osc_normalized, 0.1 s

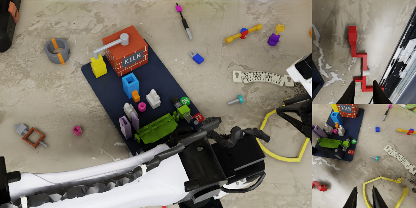R 271 -252 181, 51 47 -72, 65 -76 -4, 26. L 119 -74 87, -2 -13 -99, -95 -29 6, 28. Camera 11 17 709, 46 -3 -89, -3 -100 2

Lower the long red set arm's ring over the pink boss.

[-0.017, -0.012, -0.005, -0.005, -0.006, -0.013, 0.46, -0.007, 0.000, -0.017, 0.007, 0.001, -0.004, 0.42]
